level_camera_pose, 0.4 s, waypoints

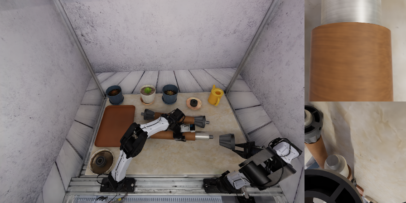R 440 779 289, -57 65 51, -6 58 -81, 25. L 177 851 404, 59 80 -11, -13 -4 -99, 60. Camera 924, -4 76 65, 100 5 0
R610695322443565551494558419025 L544713351559580489487496401060

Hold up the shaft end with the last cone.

R610695322442564551494559419000 L546711351561578489484499401019
